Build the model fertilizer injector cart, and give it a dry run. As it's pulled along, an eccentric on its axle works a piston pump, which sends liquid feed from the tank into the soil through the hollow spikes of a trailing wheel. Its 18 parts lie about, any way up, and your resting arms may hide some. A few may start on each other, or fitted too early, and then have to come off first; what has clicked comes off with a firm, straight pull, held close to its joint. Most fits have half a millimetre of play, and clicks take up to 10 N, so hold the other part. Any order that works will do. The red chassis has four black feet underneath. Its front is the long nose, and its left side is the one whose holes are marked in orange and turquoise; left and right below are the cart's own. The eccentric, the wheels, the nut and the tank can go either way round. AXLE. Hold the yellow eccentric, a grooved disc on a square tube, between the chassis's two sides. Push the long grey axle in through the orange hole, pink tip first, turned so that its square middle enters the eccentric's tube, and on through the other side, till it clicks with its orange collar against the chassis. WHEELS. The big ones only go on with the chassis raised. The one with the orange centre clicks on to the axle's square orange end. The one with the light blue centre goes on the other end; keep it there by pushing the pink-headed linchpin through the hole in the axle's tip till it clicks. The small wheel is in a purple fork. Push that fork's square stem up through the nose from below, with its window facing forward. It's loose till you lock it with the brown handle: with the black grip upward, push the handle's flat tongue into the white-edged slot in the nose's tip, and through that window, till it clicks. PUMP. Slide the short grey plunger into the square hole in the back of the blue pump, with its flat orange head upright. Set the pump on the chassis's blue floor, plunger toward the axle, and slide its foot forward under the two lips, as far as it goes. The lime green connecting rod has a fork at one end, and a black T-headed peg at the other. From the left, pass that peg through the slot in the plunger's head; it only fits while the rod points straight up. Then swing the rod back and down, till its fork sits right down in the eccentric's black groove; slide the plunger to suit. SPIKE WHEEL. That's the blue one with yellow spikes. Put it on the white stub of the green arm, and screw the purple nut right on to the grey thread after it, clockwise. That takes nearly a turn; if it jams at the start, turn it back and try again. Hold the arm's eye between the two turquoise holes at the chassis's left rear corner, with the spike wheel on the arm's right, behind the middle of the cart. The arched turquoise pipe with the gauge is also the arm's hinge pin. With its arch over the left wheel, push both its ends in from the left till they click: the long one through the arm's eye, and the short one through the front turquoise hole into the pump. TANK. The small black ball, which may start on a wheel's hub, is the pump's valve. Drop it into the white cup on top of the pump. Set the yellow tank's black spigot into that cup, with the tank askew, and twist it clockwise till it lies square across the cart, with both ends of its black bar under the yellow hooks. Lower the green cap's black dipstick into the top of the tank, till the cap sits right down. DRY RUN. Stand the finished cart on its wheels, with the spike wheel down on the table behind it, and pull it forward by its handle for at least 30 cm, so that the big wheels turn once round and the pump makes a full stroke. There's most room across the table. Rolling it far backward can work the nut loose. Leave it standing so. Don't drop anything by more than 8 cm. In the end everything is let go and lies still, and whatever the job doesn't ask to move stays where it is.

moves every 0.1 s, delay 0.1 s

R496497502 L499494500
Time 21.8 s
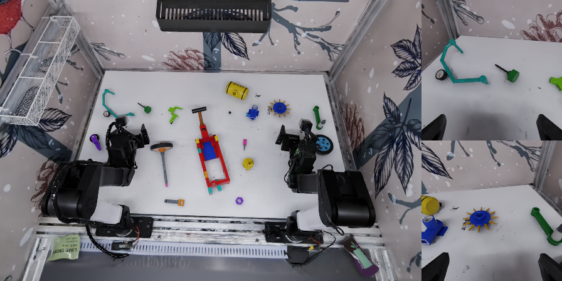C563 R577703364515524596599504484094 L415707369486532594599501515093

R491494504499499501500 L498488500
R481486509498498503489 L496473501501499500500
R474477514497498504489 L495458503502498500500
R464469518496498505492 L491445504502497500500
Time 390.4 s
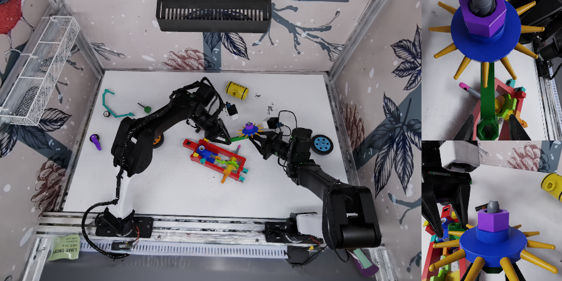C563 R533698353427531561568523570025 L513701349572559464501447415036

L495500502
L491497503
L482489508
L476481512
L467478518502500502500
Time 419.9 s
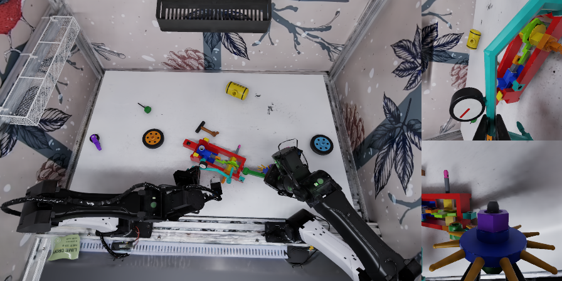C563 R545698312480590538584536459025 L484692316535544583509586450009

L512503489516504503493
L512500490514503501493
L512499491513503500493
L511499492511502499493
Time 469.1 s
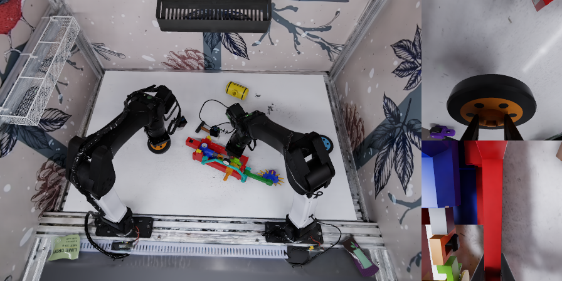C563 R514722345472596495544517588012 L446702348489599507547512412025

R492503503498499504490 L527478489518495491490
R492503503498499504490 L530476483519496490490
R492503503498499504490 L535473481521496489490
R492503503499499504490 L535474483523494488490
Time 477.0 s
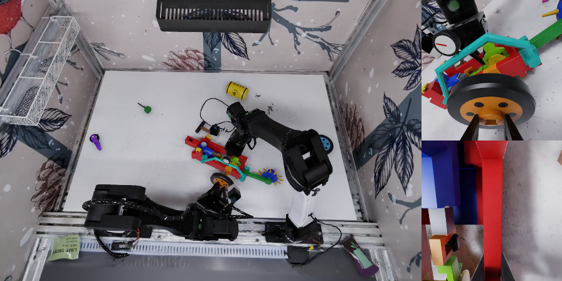C563 R513722346469595493544521587012 L503711309528539588570554453025

L497505494500501503490
L497505495500500503490
L497505495
L498505495
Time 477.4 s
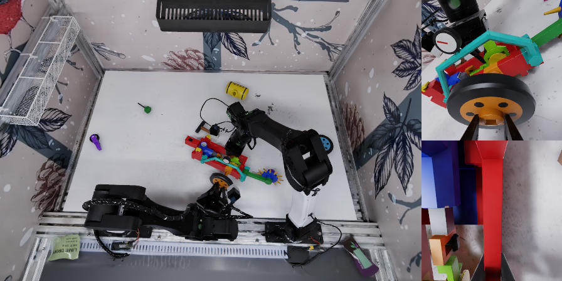C563 R513722346469595493544521587012 L503711309527539588570554454025

L499504495
L499504495
L500503496
L500502498
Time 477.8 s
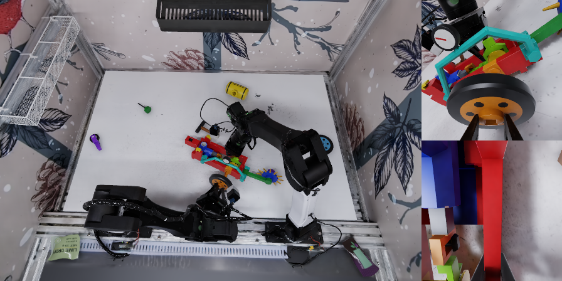C563 R513722346469595493544521587012 L502712308527540588569556453025

hold
L502499500
L502498500
L502498500
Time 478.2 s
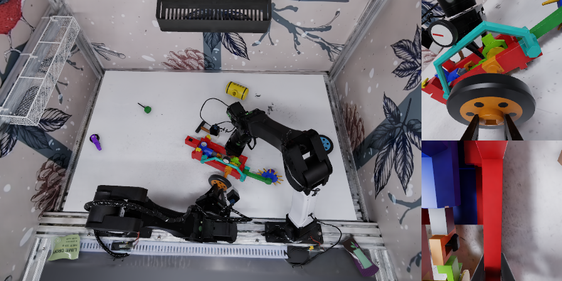C563 R513722346469595493544521587012 L502712308527540588569556454025

L502499500
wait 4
L502500500
L503501501499500498490
L503501502
L503501503
L503501505
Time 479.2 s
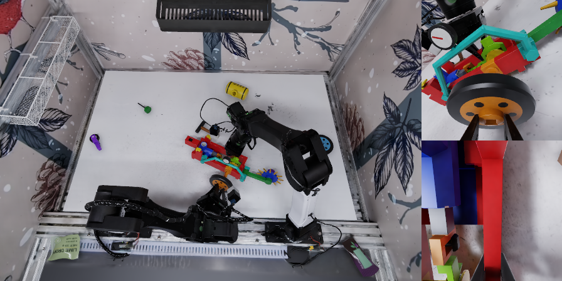C563 R513722346469595493544521587012 L503712308528539588570555454025

R499501499 L503502506
R499501497499499501490 L502503507
R499501496 L502504509
R499501498 L501504506
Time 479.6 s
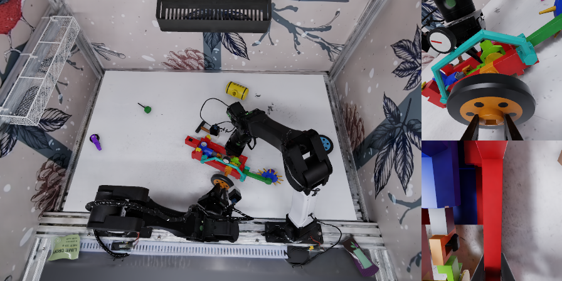C563 R513722346469595493544521587012 L504712309528539588570555454025

R500500500500500500490 L501503504
L501502503
L501502503
L501502502
L500502502
L501502502
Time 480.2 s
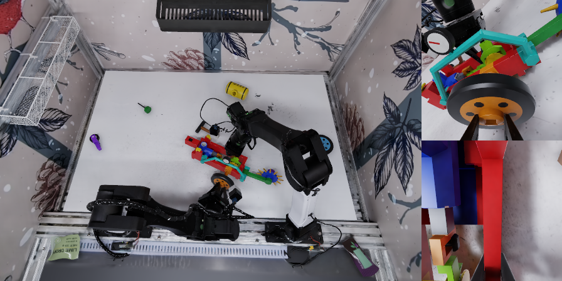C563 R513722346469595493544521587012 L504713310528539588569555454025

L500502501
hold
hold
hold
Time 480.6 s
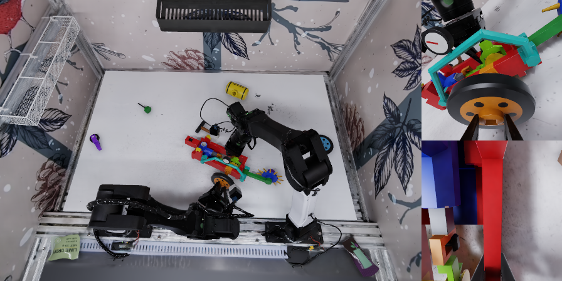C563 R513722346469595493544521587012 L504713310528540588569555453025

R499501496499499501490 L500501501
R498501493497499501490 L499501503500500501490
R498501489496498501490 L499501505
R497502485494498501490 L499501505500500503490
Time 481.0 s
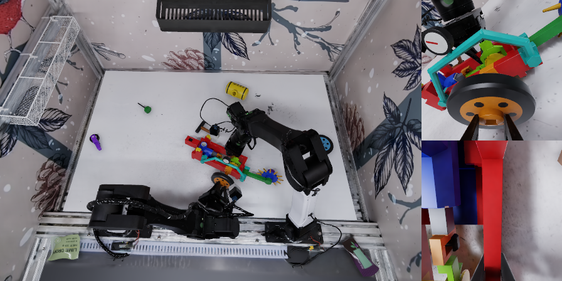C563 R513722346469595493544521587012 L505713311528540587570555453025

R497502485494498501490 L499501507501500503490
R497502485494498501490 L500502508501500503490
R497502485494498501490 L501502510
R497502485494498501490 L502503511
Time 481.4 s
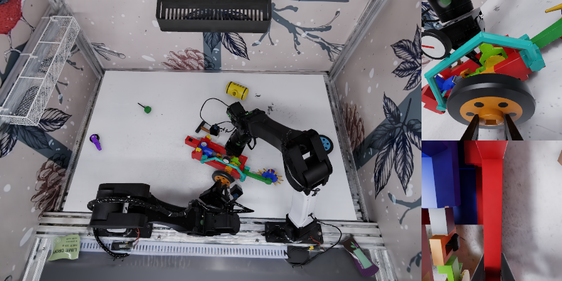C563 R513722346469595493544521587012 L505713313528541587569555453025

R497502485494498501490 L503503512
R497502485494498501490 L503503513
R497502485494498501490 L503503512
R497502485494498501490 L503502511
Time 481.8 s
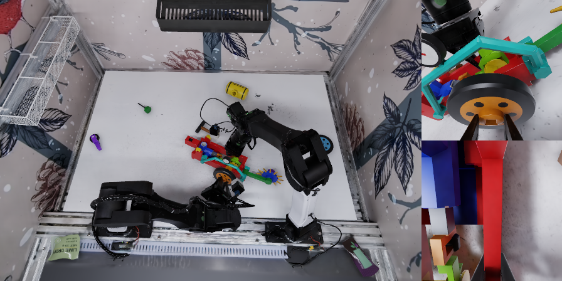C563 R513722346469595493544521587012 L507714316528540587568555453025

R497502485494498501490 L501502508
R497502485494498501490 L500501506
R497502485494498501490 L499500504
R497502485494498501490 L499500504
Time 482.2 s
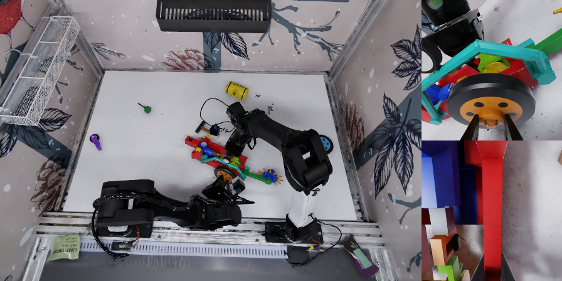C563 R513722346469595493544521587012 L507714317528540587568556452025

R498501491497499501490 L500500502
R499501496499499501490 L500500500501500500490
R499501497
R500500501501500500490 L500500499
R501500504 L501500498
R501500507503500500490 L501500497500500500490
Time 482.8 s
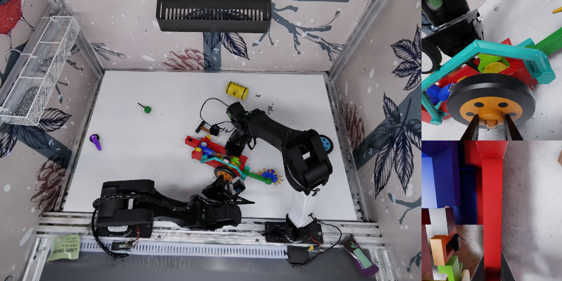C563 R513722346469595493544521587012 L507714317528540587568556452025

R501500508504500500490 L501500497
R501500505503500500490 L501500497
R500500502501500500490 L500500498
R500500500 L500500499
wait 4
L500500499499499497490
R500500500502500500490 L500500500497498493490
R500500500503500499490 L500500500494497487490
R500500500504500499490 L500500500492496481490
R500500500504500498490 L500500499490496477490
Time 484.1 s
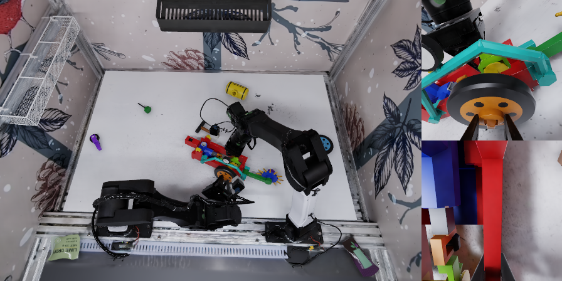C563 R513722346469595493544520587012 L507715317529541587573550453025

R500500500505500498490 L500499499488495475490
R500500500505500498490 L501498500487495474490
R500500499505500498490 L501497500487495473490
R500500500504500498490 L501496500487495472490
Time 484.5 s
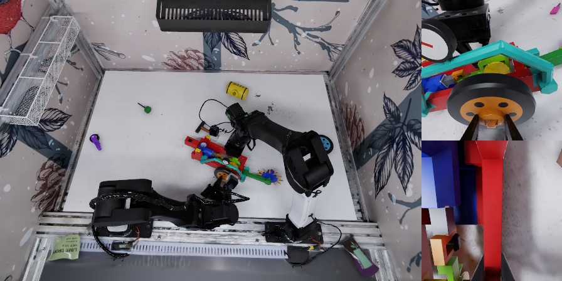C563 R513722346471596496544517588012 L507715316533543584584528453025

R500500500503500499490 L501496501487495472490
L501495501487495472490
L502495501487495472490
L501495501487495472490
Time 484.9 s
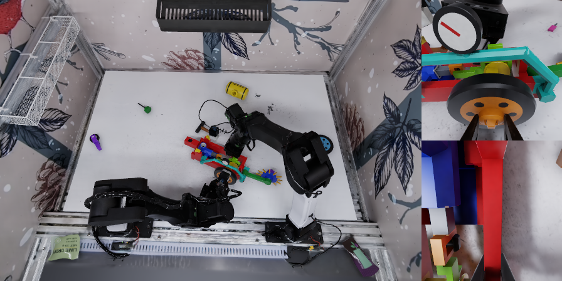C563 R512722346471596497544516588012 L507715316539544581590502456025

L501495501488495472490
L501495501488495472490
L501495501488496472490
L501494501488496473490
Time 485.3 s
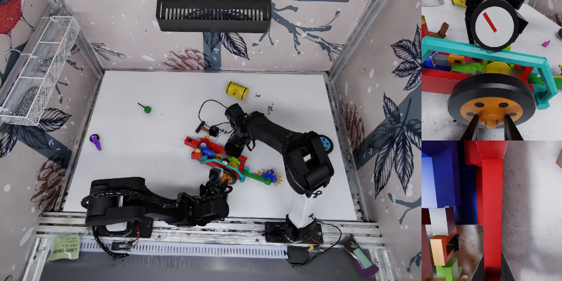C563 R512722346471596497544516588012 L507715316545543578589475462026

L501494501488496473490
L501494501489496476490
L501494501490496479490
L501495501494498485490
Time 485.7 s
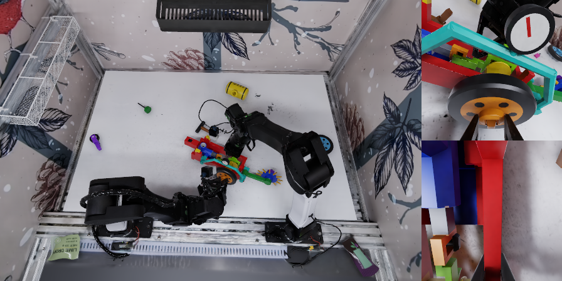C563 R512722346471596497544516588012 L507715316550541576583454470026

L501496501497499489490
L500497500499500492490
L500498500501500493490
L500498500502500494490
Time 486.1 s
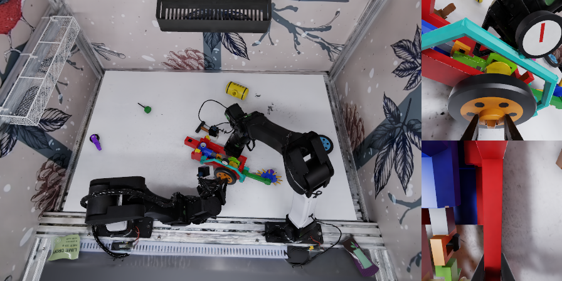C563 R512722346471596497544516588012 L507715316552539576580447472025

L501499499503500495490
L500499499503500496490
L500500499504500497490
L500500499503500498490
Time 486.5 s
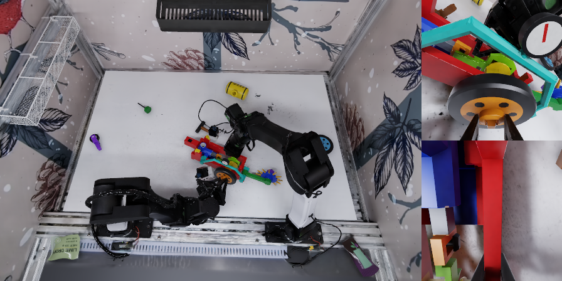C563 R512722346471596497544516588012 L507716316553536577578444472025

hold
hold
hold
hold
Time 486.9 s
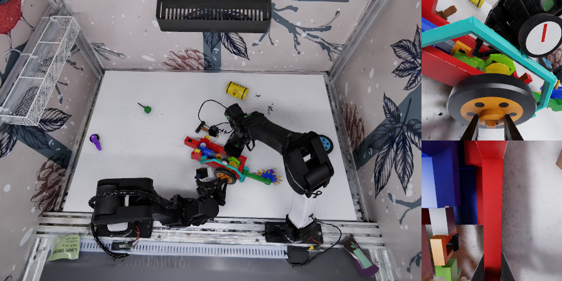C563 R512722346471596497544516588012 L507716316553534577578444472026

hold
hold
hold
hold
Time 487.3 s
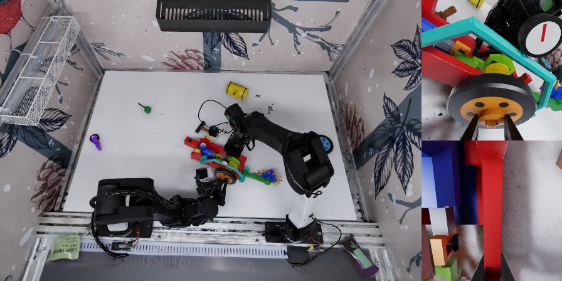C563 R512722346471596497544516588012 L507716316554534577577444471026

L499500500500501501522
L499500500500501501522
L500500500500501500519
L499502499
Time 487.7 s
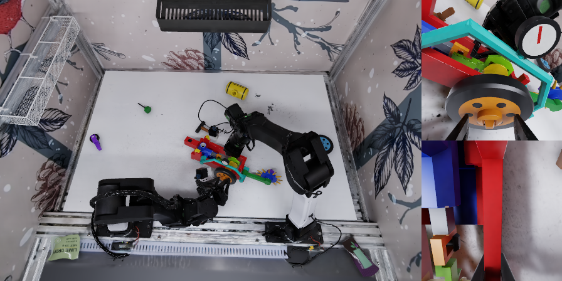C563 R512722346471596497544516588012 L508715316554533577577443470046

L498503499
L498503499
R501500499502499499515 L497501496
R501500499502499499515 L496499492
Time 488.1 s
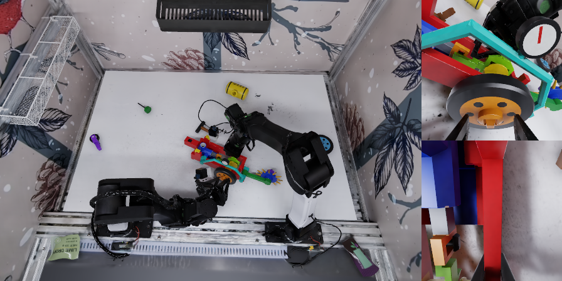C563 R512722346471596497544516588013 L507715316554533577577444470046

R502500499502500499512 L493496488
R512501496499501496500 L491492485
R516502494497502495500 L492491488
R515500494497501495500 L491493491
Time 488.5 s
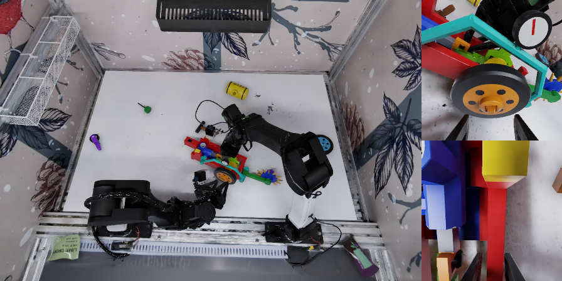C563 R509723347468595501542513590025 L505714312556533576576444468046

R513499494497501495500 L490496493500497500500
R510499495498500496500 L490496493500497500500
R507498497 L491495494500497500500
R503497499 L491494494500497500500
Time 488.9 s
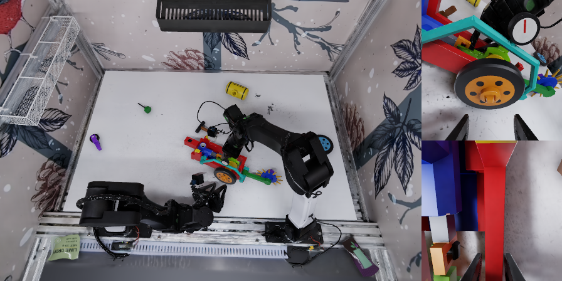C563 R512723346471596499544515589025 L504713310556534576577444468046

R501497500 L491495494500497500500
R500496500 L491496496
R499497500 L493498498500497500500
R499498501 L494498500
